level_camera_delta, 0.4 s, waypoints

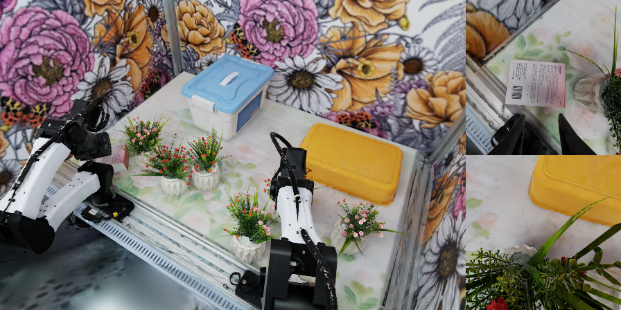R 183 704 516, 30 78 55, 95 -16 -28, 48. L -430 696 673, -11 83 54, 97 -3 25, 45. Camera 810, 0 73 69, 100 0 0

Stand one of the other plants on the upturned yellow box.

R504523502501500497500 L500500500500500500499
